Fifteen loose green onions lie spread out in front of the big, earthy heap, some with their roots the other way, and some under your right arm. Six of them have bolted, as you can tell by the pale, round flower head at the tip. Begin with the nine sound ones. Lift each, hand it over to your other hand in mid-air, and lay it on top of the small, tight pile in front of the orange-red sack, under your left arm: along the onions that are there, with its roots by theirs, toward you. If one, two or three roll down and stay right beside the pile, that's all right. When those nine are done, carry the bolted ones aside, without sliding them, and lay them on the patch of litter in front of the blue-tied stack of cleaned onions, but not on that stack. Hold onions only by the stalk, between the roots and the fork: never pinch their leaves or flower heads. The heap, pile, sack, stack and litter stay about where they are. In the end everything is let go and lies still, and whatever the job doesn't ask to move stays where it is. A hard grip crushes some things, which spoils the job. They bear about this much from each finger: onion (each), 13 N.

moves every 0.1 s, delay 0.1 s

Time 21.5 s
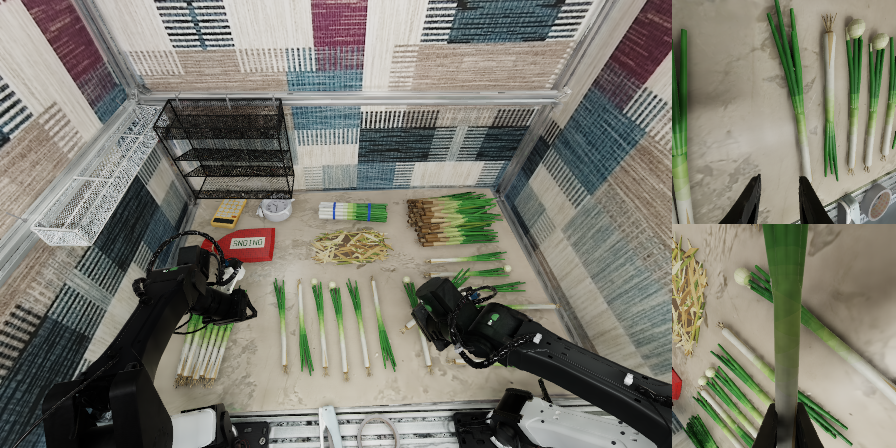C550 R541675323478585548554552433013 L443676325546588514589454498028

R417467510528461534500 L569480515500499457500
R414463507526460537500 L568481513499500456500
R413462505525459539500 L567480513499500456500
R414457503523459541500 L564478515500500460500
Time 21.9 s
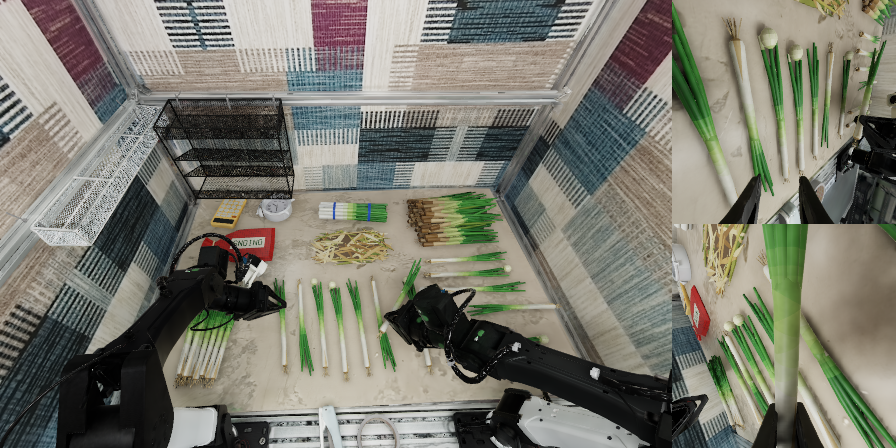C550 R523679323444569546556573460013 L462673329575564514565424499028

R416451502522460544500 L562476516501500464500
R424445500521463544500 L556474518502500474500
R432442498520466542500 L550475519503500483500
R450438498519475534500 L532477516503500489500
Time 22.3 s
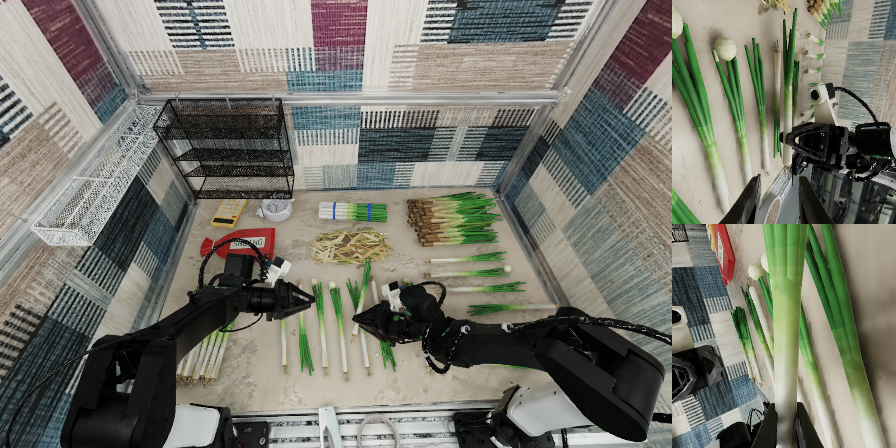C550 R504683324416547527542588477013 L481671332590541513541409502028

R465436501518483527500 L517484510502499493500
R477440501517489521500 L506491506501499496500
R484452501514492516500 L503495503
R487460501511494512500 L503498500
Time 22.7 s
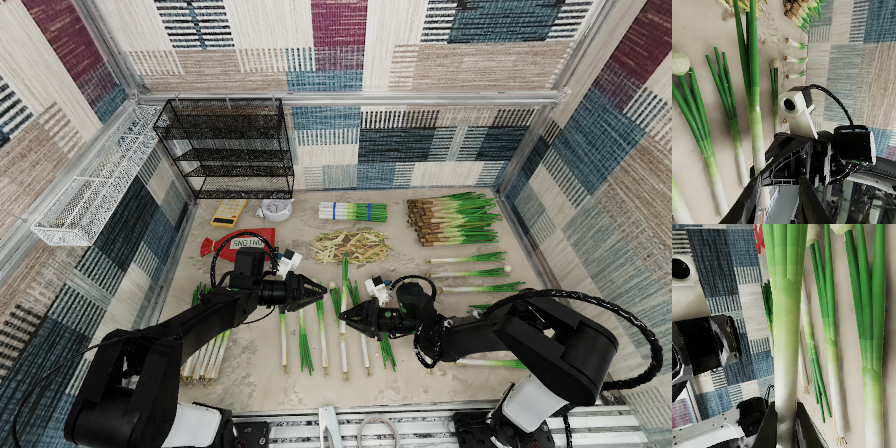C550 R496677323407530519529595488013 L486666335593535514535406500029

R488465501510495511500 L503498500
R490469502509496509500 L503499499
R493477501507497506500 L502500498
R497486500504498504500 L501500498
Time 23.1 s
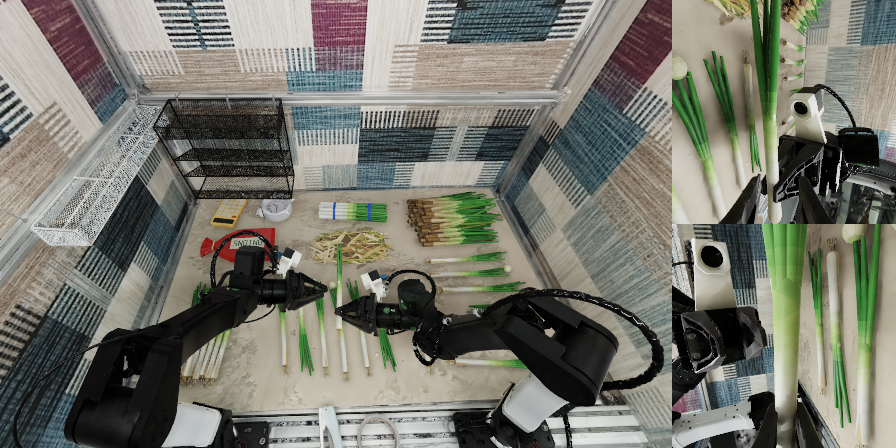C550 R494670324404522517521598495013 L487666336593534515535406500029

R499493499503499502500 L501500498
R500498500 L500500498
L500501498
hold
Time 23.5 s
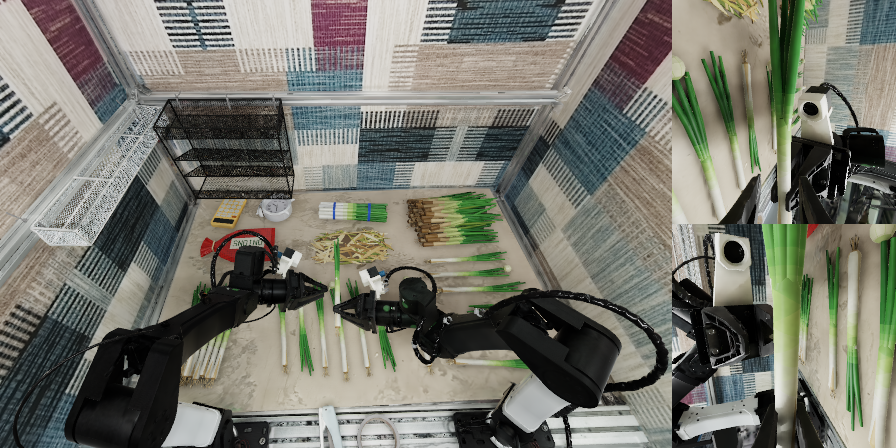C550 R493667324403518516518598498013 L487666335593534515534406500029

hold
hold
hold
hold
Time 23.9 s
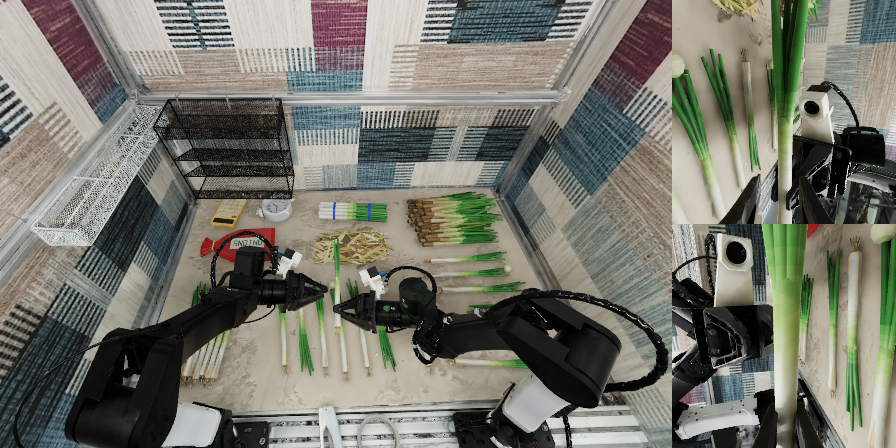C550 R493667324403518516518598499013 L487666335593534514534406500029

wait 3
L507500502
L513501504
L522503507
L526505511
L522504514501496500500
L517501515502495500500
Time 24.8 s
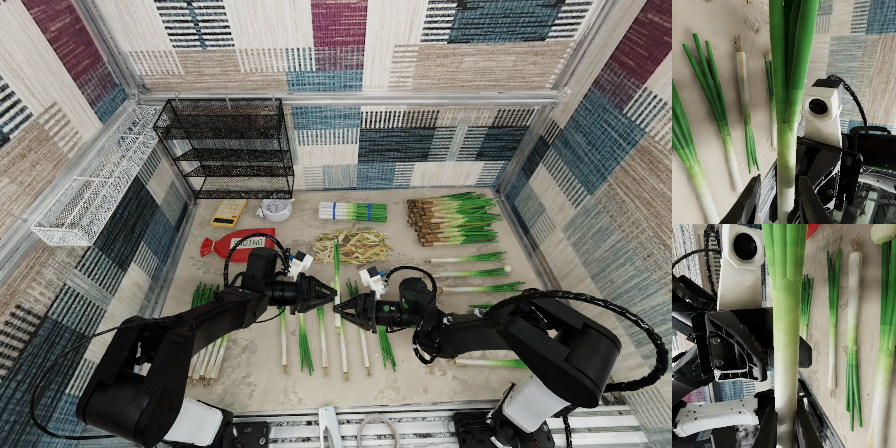C550 R493667324403518516518598499013 L494669334594534510534406500029

L509497515503494500500
L504495513503495500500
L501495511503496500500
L500496509502496501500
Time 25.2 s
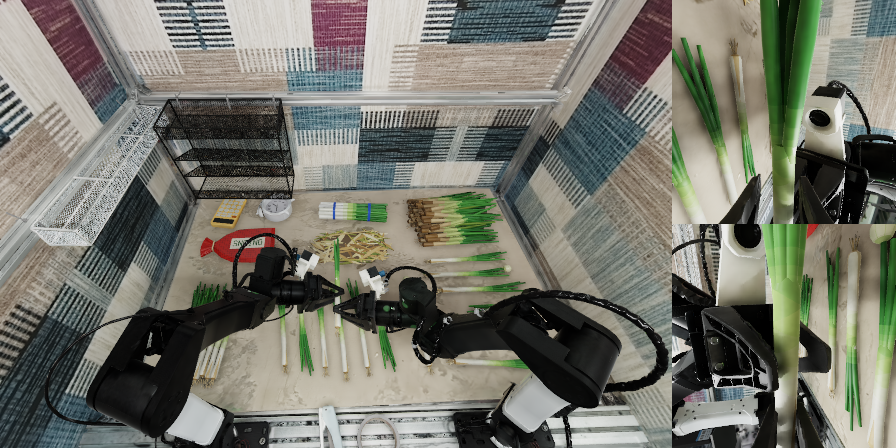C550 R493668324403519516519598499013 L497669335594533511534406500029

L500497508501496501493
L500497508501496501493
L501496507502497500485
L501496505502499500489
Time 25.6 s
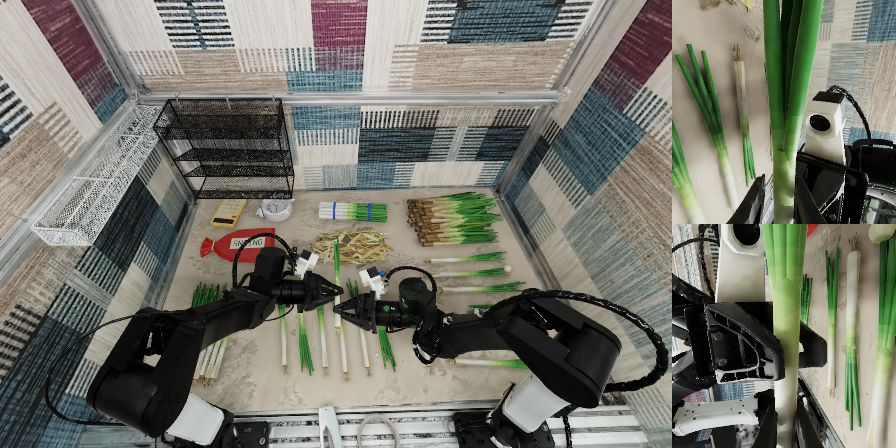C550 R493668324403519516519598499013 L497669336593534513534406501020

L501496503502499500494
L500498503
R501500500500500500524 L500498503
R501500500500500500524 L500497503
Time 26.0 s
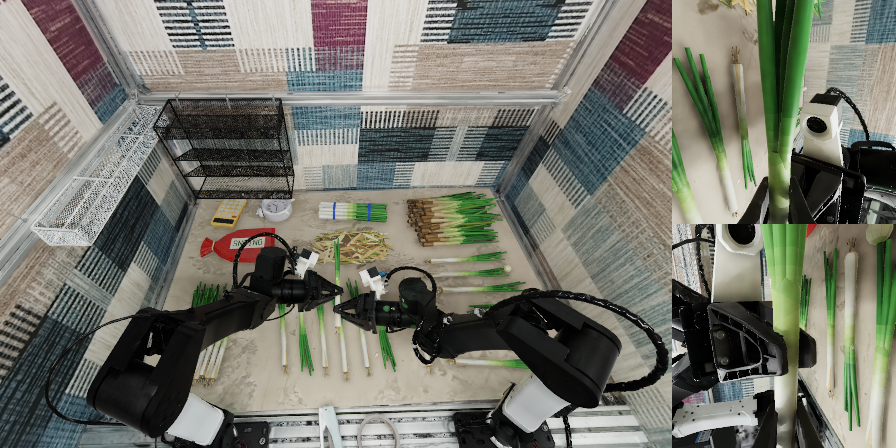C550 R493668324403519516519598498018 L497669337593534514534406501013

R518498498500503497513 L491494500
R535497496500507494500 L483490497
R559501499499518486500 L467490491501502509500
R572510503497527478500 L454488486501503518500
